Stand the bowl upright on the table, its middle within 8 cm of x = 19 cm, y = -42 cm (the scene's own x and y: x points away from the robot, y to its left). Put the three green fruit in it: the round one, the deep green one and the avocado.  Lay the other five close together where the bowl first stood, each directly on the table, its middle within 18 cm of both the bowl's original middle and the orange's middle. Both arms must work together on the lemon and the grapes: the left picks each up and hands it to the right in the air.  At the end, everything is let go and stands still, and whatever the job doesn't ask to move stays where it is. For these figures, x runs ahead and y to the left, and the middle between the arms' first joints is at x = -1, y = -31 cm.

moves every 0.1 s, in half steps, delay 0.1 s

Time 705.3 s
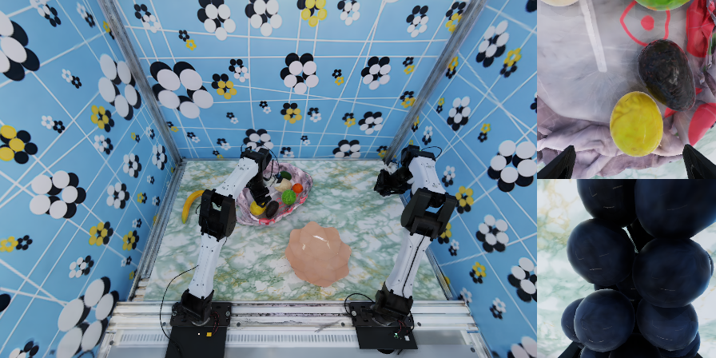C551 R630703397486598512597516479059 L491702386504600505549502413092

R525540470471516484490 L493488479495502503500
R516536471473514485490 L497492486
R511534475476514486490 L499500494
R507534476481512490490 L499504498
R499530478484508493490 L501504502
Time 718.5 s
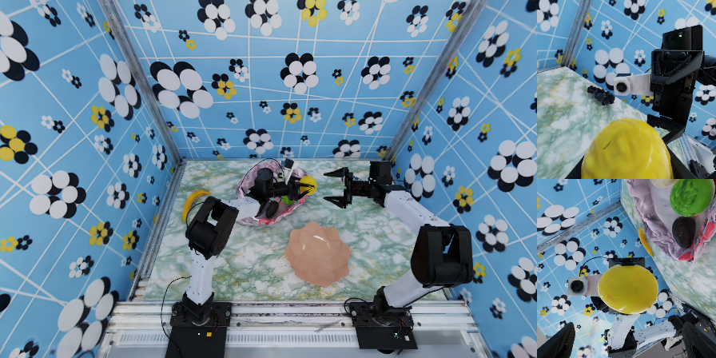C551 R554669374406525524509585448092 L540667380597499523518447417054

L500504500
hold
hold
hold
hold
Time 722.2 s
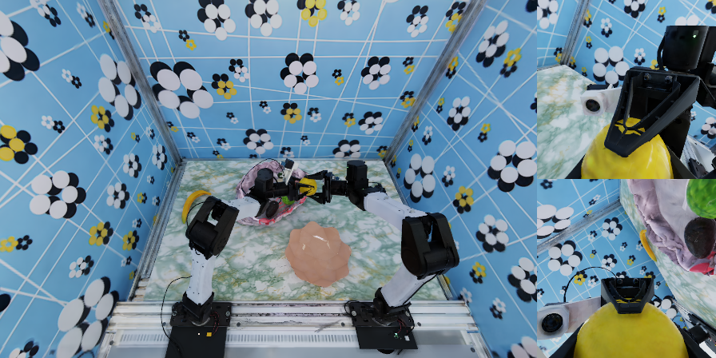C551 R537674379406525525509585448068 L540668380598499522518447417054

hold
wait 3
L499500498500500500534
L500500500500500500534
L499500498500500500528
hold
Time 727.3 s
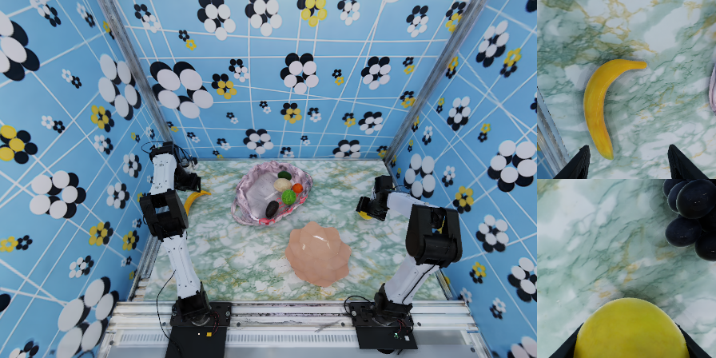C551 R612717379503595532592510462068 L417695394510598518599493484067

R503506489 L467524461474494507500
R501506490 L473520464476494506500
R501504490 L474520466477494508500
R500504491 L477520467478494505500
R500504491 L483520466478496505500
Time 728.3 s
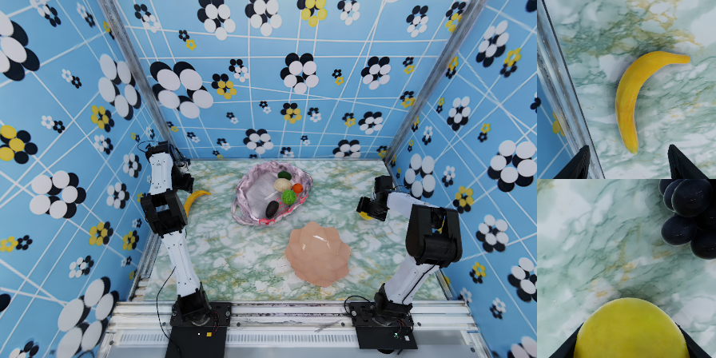C551 R613717378504595531592509462068 L407698395499599511599502489067

R499504494 L498516464481496499500
R500502496 L501514465483496498500
R500502496 L502516467483496498500
R500502496 L502514467483496498500
R500502496 L501514470485496497500
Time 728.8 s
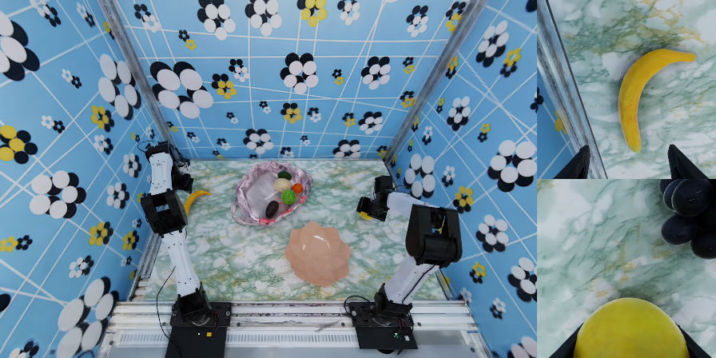C551 R613717378504595531592509462068 L407698394498600510599503489067

L502514474487498498500
L500512484490498499500
L501510490495498498500
L501504497
hold
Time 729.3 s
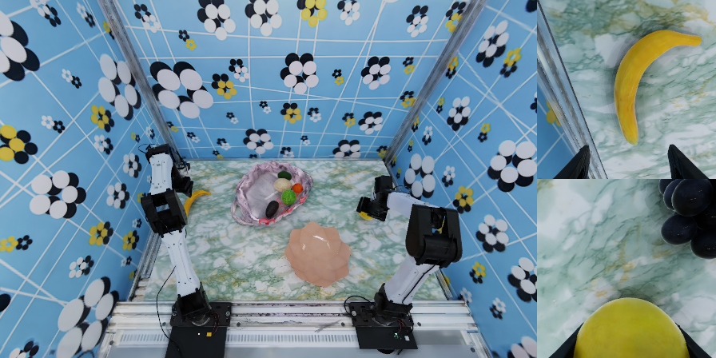C551 R613717378504595531592509462068 L407700391499600503599501490067

hold
hold
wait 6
R499502498498500501525 L498514501
R499502498498500501525 L496532500
R499502498498498501522 L496546500
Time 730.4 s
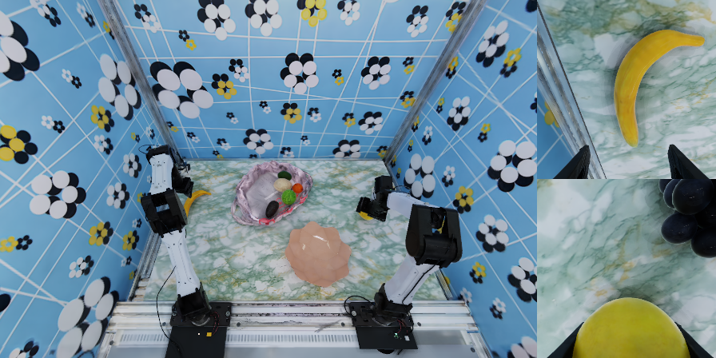C551 R612718376504596528592508461080 L407703390500600502600500490067

R503486526511498499500 L493540508506500503500
R503454537520498498500 L493532516511502503500
R502432533520498498500 L494526517512502505500
R503406526520498498500 L494518517512502505500
R502382520520498498500 L494512517512502505500
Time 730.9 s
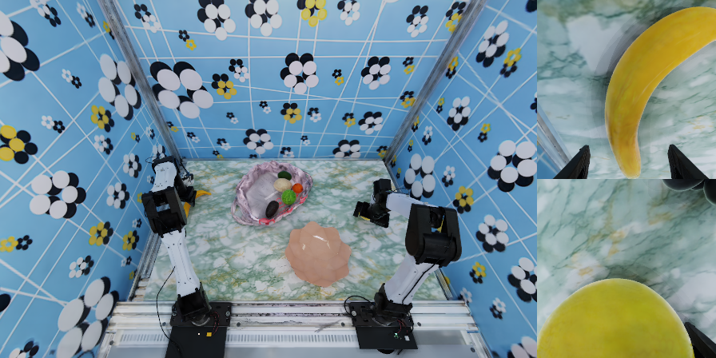C551 R612720372503598521592506461091 L407716388501600498600498491067

R505370518520498498500 L494502517512502505500
R510374510515498498500 L495500516511502503500
R508410507511498499500 L496490514509502504500
R521426509509498500500 L497488511508502502500
R529436511507496501500 L499488510508502502500
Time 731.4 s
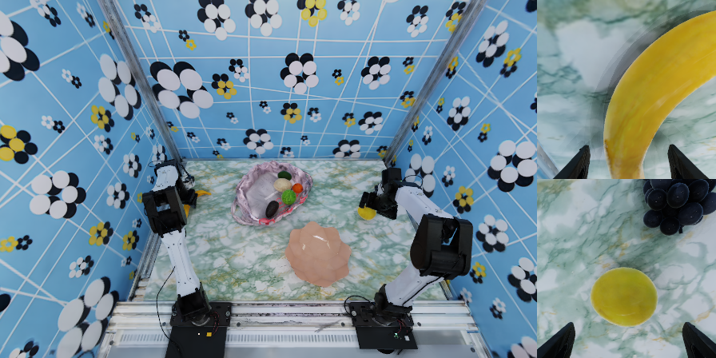C551 R613703372504597526592507460091 L407721389501600501600500491067

R534432520511496499500 L499488507505502502500
R525440525513496499500 L499484507505502502500
R517454523512494500500 L498482508505502502500
R517464523510494501500 L498482508505502502500
R520464528512494500500 L498484508505502502500
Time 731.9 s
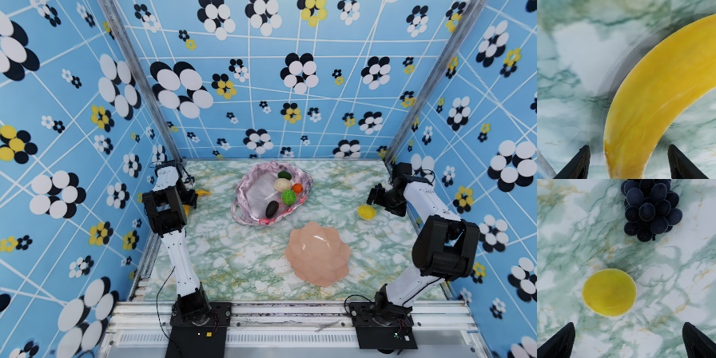C551 R619696372505597525591506459091 L407722389500600501600500491067

R519466530512494500500 L498484505
R514472529510494501500 L498484505
R514474529510494501500 L498486505
R516474528510494501500 L498486505
R517474530512494500500 L498488505
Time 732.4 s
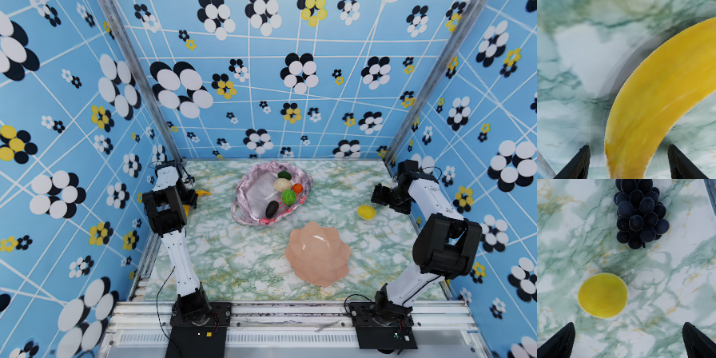C551 R622694373504597525591506459091 L406722390500600501600500491067

R511476528512494500500 L498488505
R506476527512494500500 L499488503
R502478524512494500500 L499488503
R501478527512494500500 L499488503
R501478527512494500500 L499488503
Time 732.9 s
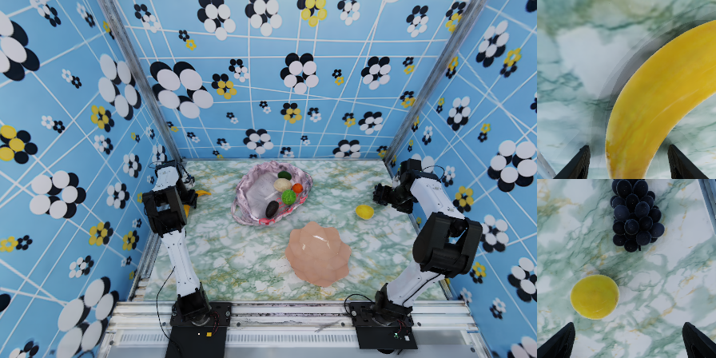C551 R624694373504597524591506459091 L406722390500600502600500491067

R503478526513494499500 L499490503
R503480521511496499500 L500494500501500502460
R503486517509498500500 L500500500500500500460
R502488512506498499500 L500502500500500500460
R501492511 L502502499500500500473
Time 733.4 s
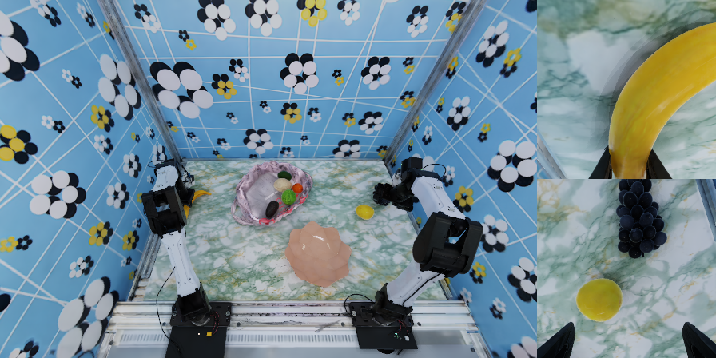C551 R624692376503596527592508462091 L406720390499600503600501491024

R500496504 L500502500500500500481
L502502499500500500481
L500502500500500500481
hold
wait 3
R481494499505496509480 L500480500
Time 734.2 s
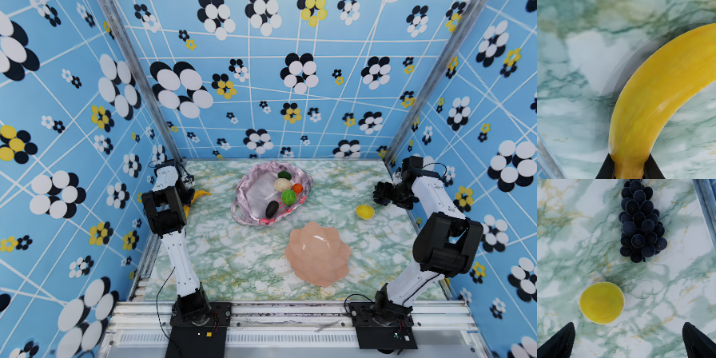C551 R624691377503596529592508462091 L406720390499600504600501491020

R462488498510490517480 L500458500
R439482497515484531489 L503430498
R421474494519478538500 L507406501
R410470490522474543500 L521396497499500494490
R406466491523472545500 L538398490497502486490
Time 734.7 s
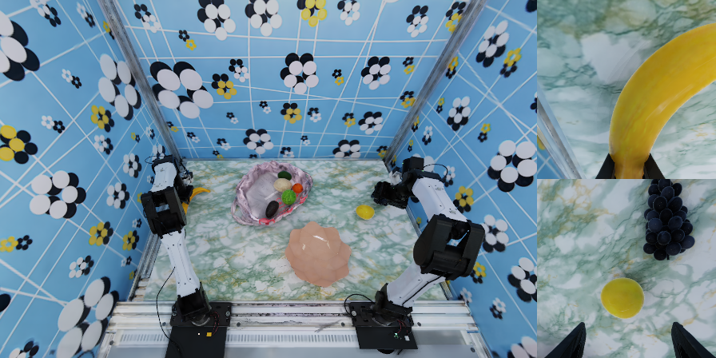C551 R617690377489593535592522469073 L406712391499600504600501491020

R404468492522472547500 L558414481495500478490
R402468493522472547500 L581434473492502470490
R398466493523470549500 L598448471492502465490
R394464490524470548500 L606450477498502464490
R394460490525468550500 L609450483501500465490
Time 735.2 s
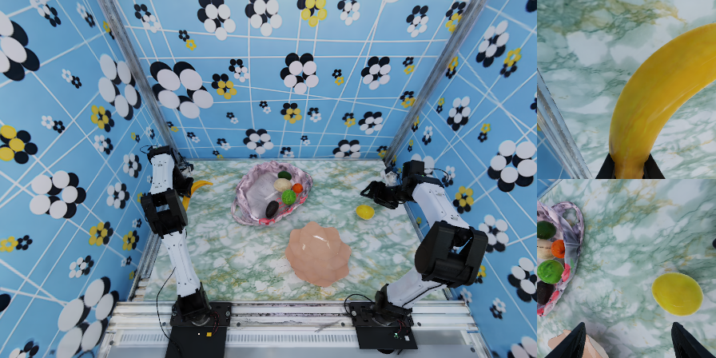C551 R603686377461582542586549485073 L414698389509600503599491489020

R394458490527468549500 L611456482498498464490
R398456493525470550500 L611470482495498462490
R397456491525470550500 L613480481492496461490
R398452490525470553500 L614484478489496460490
R400450489525472553500 L612480479490496462490
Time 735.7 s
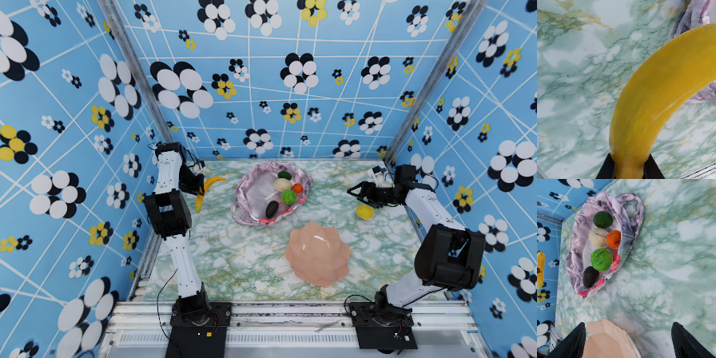C551 R586683378434562543571570507073 L432692386527596503596474487020

R402448488525472553500 L613474481493496463490
R404446487526472552500 L612472479492496461490
R406442488526470552500 L611472482494496460490
R409440489526470552500 L611472486494496460490
R419442490526472547500 L611474486489496460490
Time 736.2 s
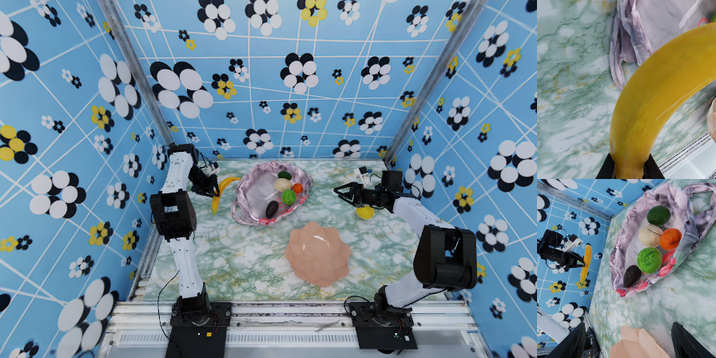C551 R568679378414535538546585525073 L450688382543590499589457487020

R430448489523474542500 L612474488486496462490
R447458491518480533500 L611472486488496461490
R458468491515484526500 L611474482488496461490
R475478491510488517500 L610472480489496460490
R483486491506492510500 L609468485491494459490
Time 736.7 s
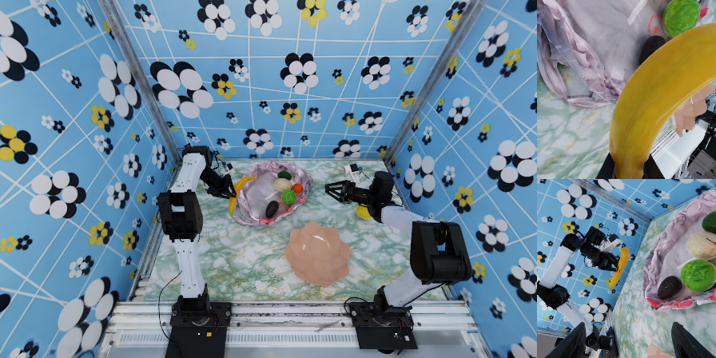C551 R557672378405512530524589539073 L468686379558581493580442490020

R491494489503494505500 L611464489494494460490
R493502488499494503500 L610466492493494458490
R493508488 L610466492493496458490
R494510490 L610466492493496458490
R495512491 L610464492493496458490
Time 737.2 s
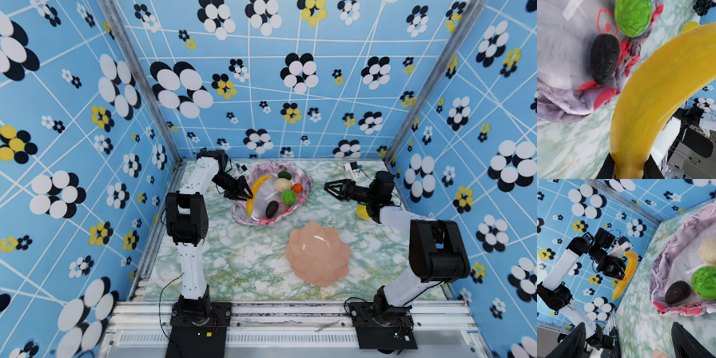C551 R556670378404508528520588542073 L486683376571570491569428492020

R494510494 L610460492493496458490
R496506497 L608458493495496457490
L606458494495496457490
L606458494492498456490
L607456495494498456490
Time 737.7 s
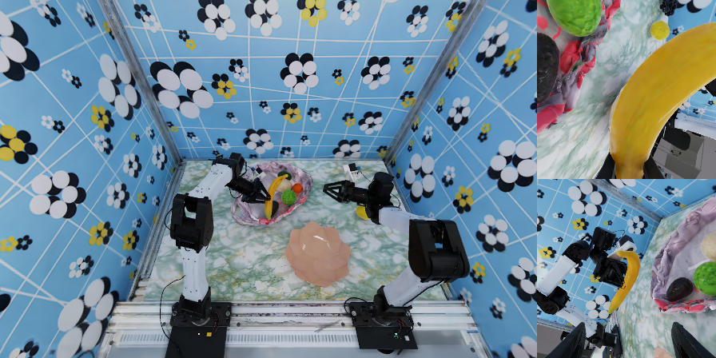C551 R555671377404508527519589541073 L503681372582556490556417495020

L607454495494500456490
L606454494494500456490
L576454501498500464490
L570452502499502466490
L564452503500502468490
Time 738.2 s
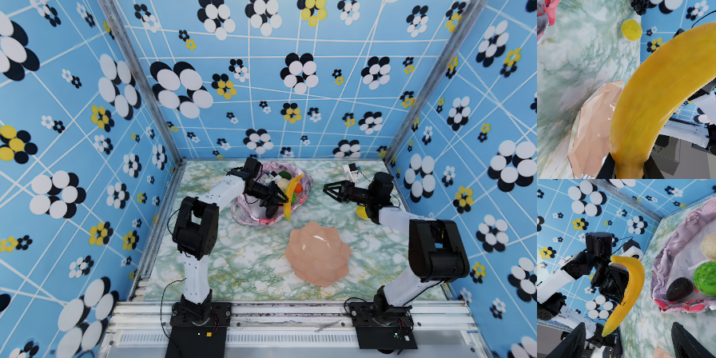C551 R555671377404508527519589541073 L520679369590542490542409500020

L564456499499504469490
L552462494499506473490
L547460494500508475490
L540462494501506477490
L537466493502508478490
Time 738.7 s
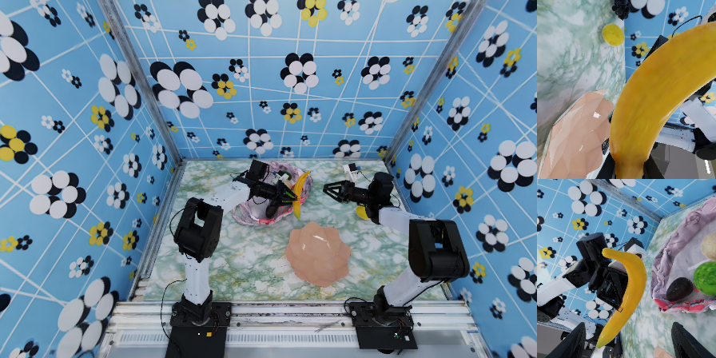C551 R555671377404508527519589541073 L528676370594532491532405502020

L535470490503508480490
L531468490504508482490
L529472491502508483490
L526474490502510483490
L528472489505510484490
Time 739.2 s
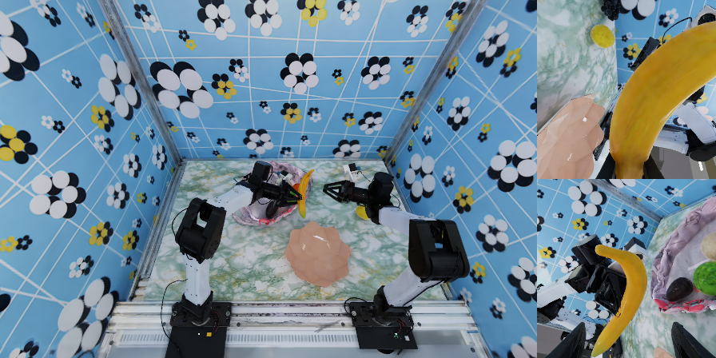C551 R555671377404508527519589541073 L532675370596527492527404503020

L524478489504510486490
L517484490503510489490
L513488490501508490490
L511490491502508492490
L510492490501508493490
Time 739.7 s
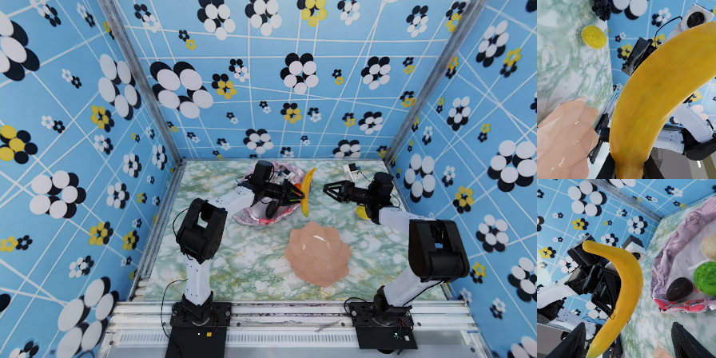C551 R555671377404508527519589541073 L534673370597524492524403502020

L510490490502510492490
L510492492501508493490
L506496494502506495490
hold
L501506502
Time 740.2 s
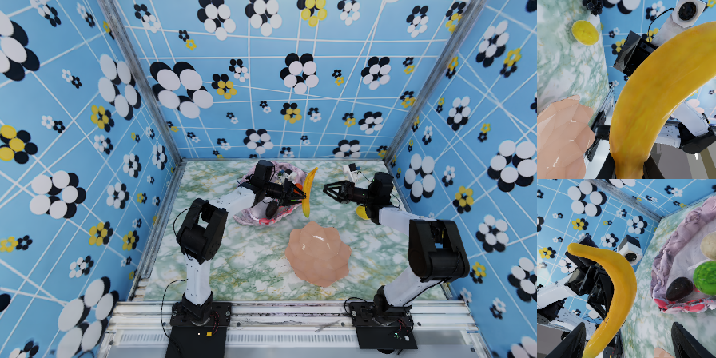C551 R555671377404508527519589541073 L535671368597520489520402500020

L501510502
L502512503
L500510504
L499508503
hold
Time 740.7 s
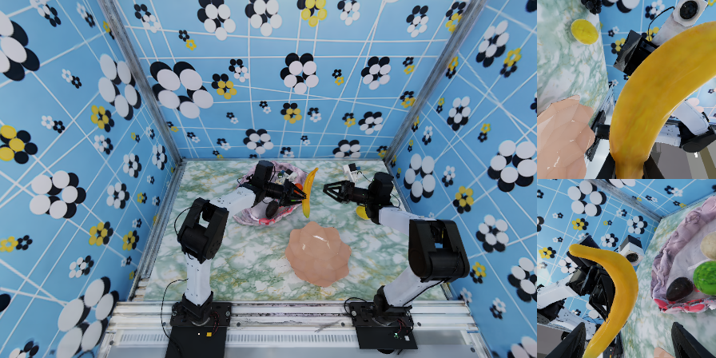C551 R555671377404508527519589541073 L536672368597520488520402500020

hold
hold
R483502503
R466502505
R450502509
R446498514
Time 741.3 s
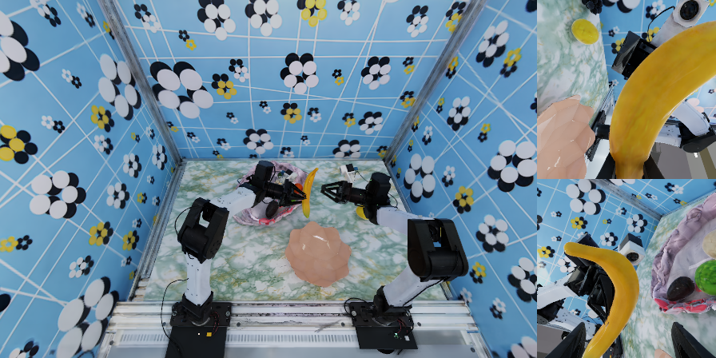C551 R552672377404509526519589541073 L536672368597520488520402501020

R452492520504506503500
R457486526505506502500
R472480524506506503500
R477476524508506502500
R480476522506506503500
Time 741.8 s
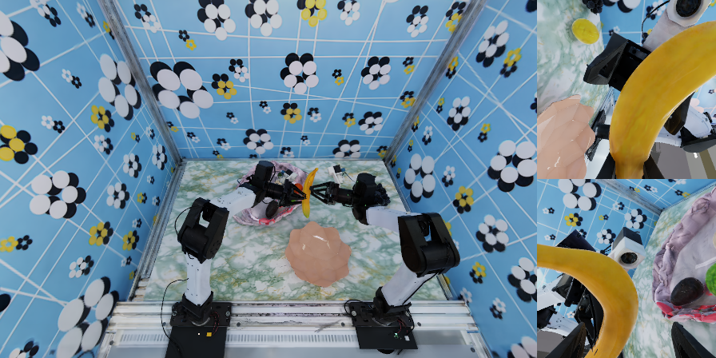C551 R542675378404510525519590539073 L536672368597520488520402501020

R483476519506504503500
R484478516506504503500
R484478516506504503500
R487478514506502503500
R487476514506502503500
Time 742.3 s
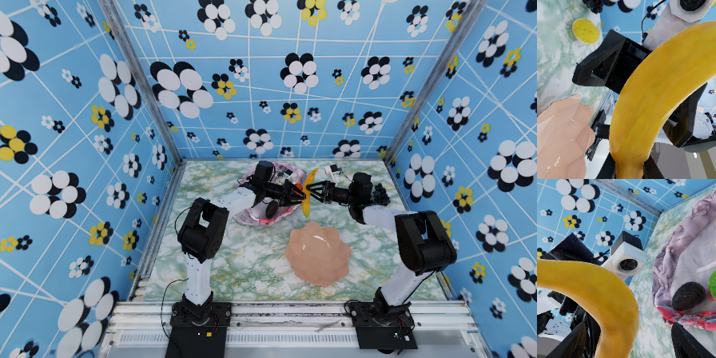C551 R539675379404510526520590538073 L536672368597520488520402501020

R490476515507502505500
R489476513507502505500
R489478513506502503500
R491476512508502502500
R491474512508502502500
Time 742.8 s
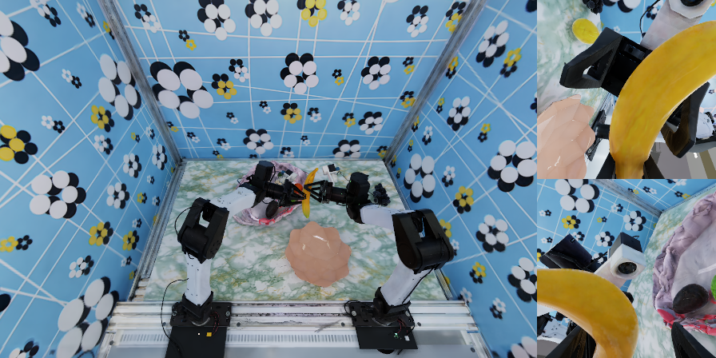C551 R537676380404510526520590538073 L536672368597520488520402501020

R492476511506502503500
R494480510506502503500
R496480509506502503500
R498480508506502503500
R498478508506500503500
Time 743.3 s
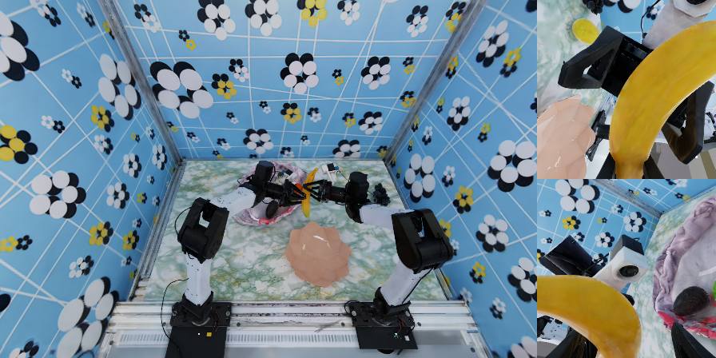C551 R537675380404510527520590539073 L536672368597520488520402501020

R498478508506500503500
R497480506506500503460
R497486504504500503460
R498494501501500502460
R500498500500500500466
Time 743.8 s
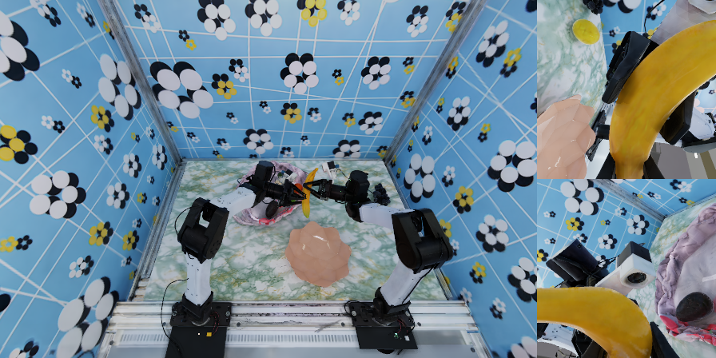C551 R536673381404508527519589541030 L536672369597520488520402501020

R500498500500500500474
R500498500502500499476
R500498500502500499476
R500498500502500499476
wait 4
L502498499498500501534
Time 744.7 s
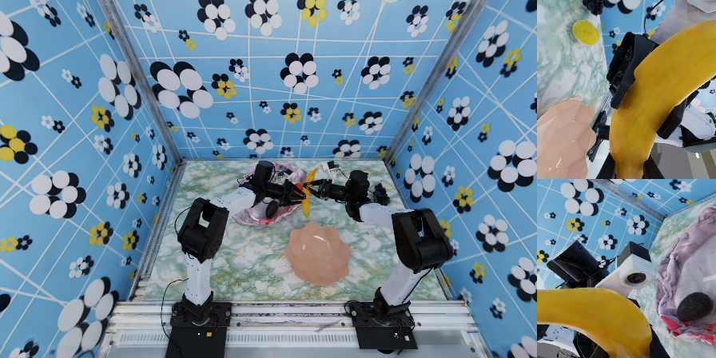C551 R536673381404508527519590540024 L535672369597520489520402500020

L502498499498500501534
L502498499498500501527
hold
hold
hold
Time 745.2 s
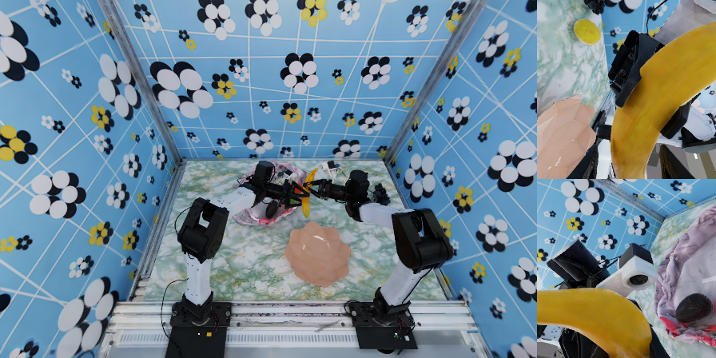C551 R536673381404508527519589542024 L535672369597521488521402501053

L501496502
R519500494 L481492503
R539498488 L463488507
R563504490496502497490 L445490512503496505500
R581510489496504493490 L432486517507492512500
R582526503491506480490 L441488517510486522500
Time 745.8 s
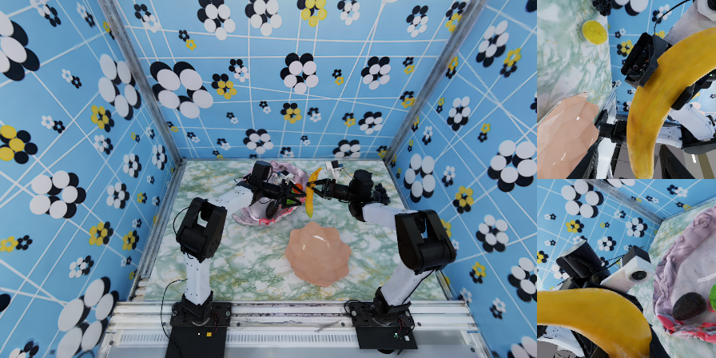C551 R541672382405509529521589541024 L531674370597523490524403504053

R574542509484508468490 L456498515513482532500
R568552519479510459490 L470518517512478542500
R568554524479512454490 L477534520510474547500
R571564525476514452490 L480542525508472551500
R574576525471516452490 L483542523508470551500
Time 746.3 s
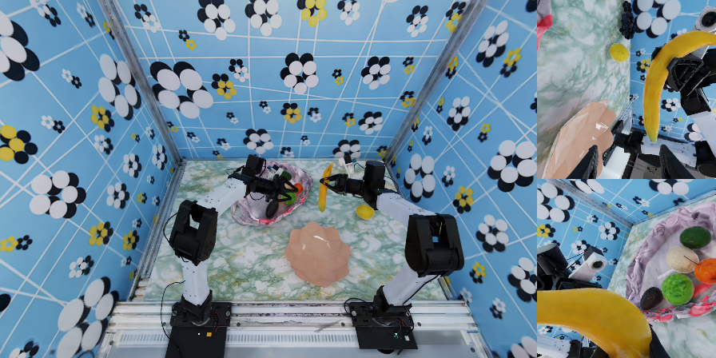C551 R556674389412528537542584536024 L524674375591542504542409504053

R572590526468518451490 L485538527510470551500
R575598527466520450490 L484538529512470551500
R575594527466520450490 L483536532512468551500
R577586531468520451490 L483538535510466551500
R578582530471520452490 L484544537508464551500
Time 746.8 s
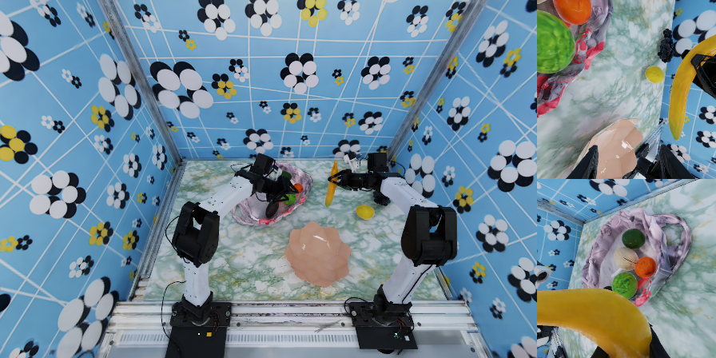C551 R569683397429557542569570520024 L524679379573566520566425508053

R577584528471522452490 L482552537506464552500
R575586527471522452490 L482564537504462553500
R575588527471522452490 L479572537501462555500
R572592526471522452490 L478570535502462556540
R568594524471522452490 L476562536503462555540
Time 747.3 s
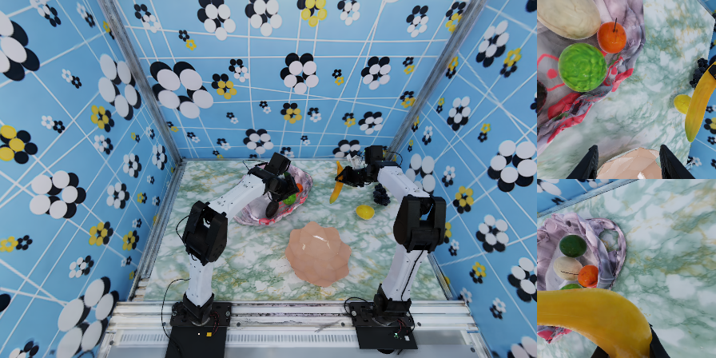C551 R581693406456579542588548503024 L525684384547581535582445517062

R561600519473524451490 L475560532505460554521
R549598514474522453490 L471560530505462554500
R533578502479516466490 L470552521501470543500
R527570499482516471490 L468548516501472538500
R525562495484518475490 L466542512501476534500
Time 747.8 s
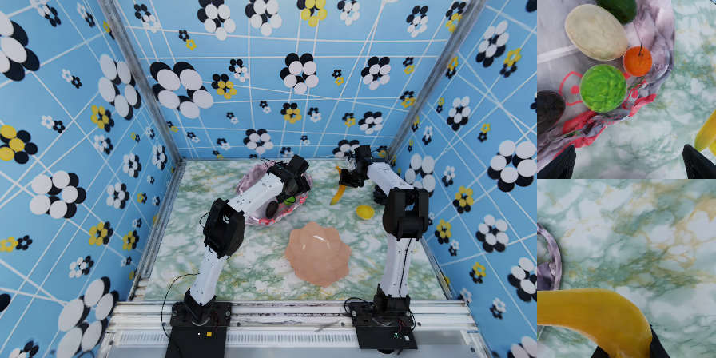C551 R590706411483592536597521491024 L527690389519588544589466529092

R521558500485518476490 L471536514501478531500
R512558498487514484490 L477532508500484525500
R510554492488510491490 L478532501497488520500
R510548490489510497490 L477528499497492515500
R510542492492508498490 L479526500498494513500
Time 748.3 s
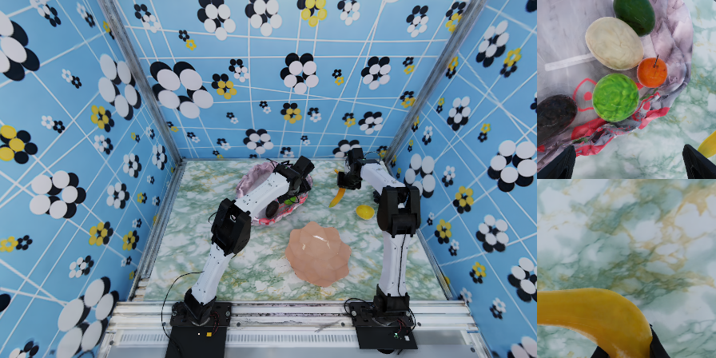C551 R591712412496594532598509485024 L525692391506588546590475536092

R506544494493508499490 L483524503498496513500
R505546493494506501490 L483524503498496513500
R502546492492506502490 L487522501499496510500
R503548489492506502490 L490518499498498505500
R502552487489506501490 L495508498
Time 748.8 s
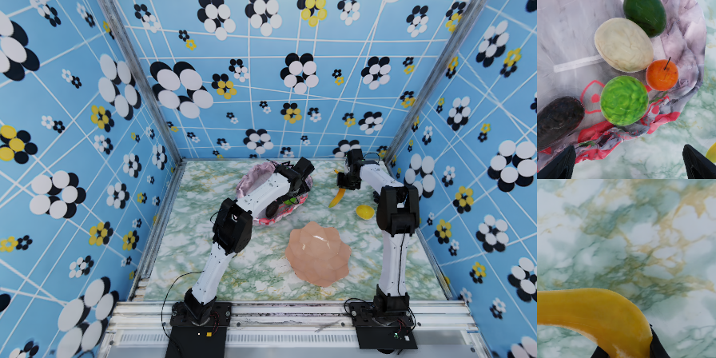C551 R592714413497594533598509485024 L524695391502589546590479538092

R504550486489506501490 L496506497
R503546485489506501490 L496506497
R503540485492506502490 L498506497
R503536485492506502490
R503536485492506502490
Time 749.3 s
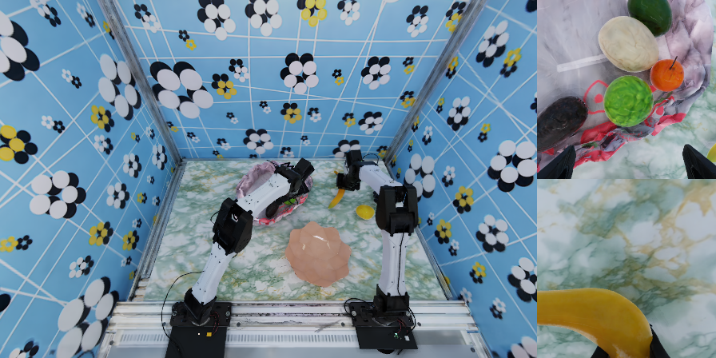C551 R592716413497594533598508485024 L523696390500589545590480538092

R503532485492506502490 L502496503
R504530486492504502490 L502496503
R503524489494504501490 L501496502
R502514495 L501496502
R503504496 L500496500
